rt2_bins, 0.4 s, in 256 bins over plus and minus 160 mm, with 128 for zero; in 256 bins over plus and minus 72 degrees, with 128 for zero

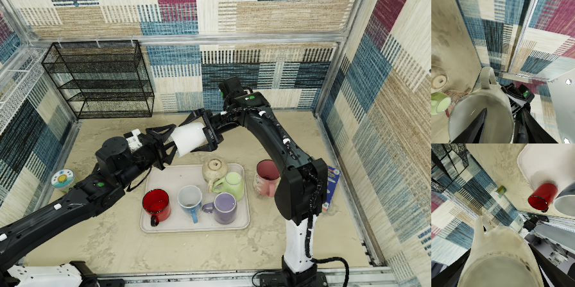R 350 -5 290, -8 89 -45, -66 -38 -64, 79. L 334 34 320, 76 -65 -8, 17 9 98, 56. Camera -152 -79 870, 63 -1 -77, -3 -100 -2

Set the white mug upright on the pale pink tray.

0 129 128 126 127 128 128 151 128 128 128 128 128 128 255
